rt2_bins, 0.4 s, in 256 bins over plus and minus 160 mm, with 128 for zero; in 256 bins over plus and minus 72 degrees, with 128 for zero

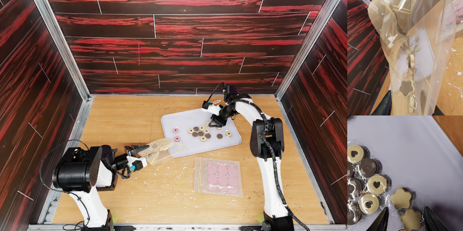R 528 -151 30, 17 47 -87, 93 -36 -1, 46. L 309 164 107, 47 -88 -10, -61 -24 -76, 36. Camera -126 52 899, 63 0 -78, 0 -100 0

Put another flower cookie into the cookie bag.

0 128 128 128 128 128 128 152 128 128 128 128 128 128 163
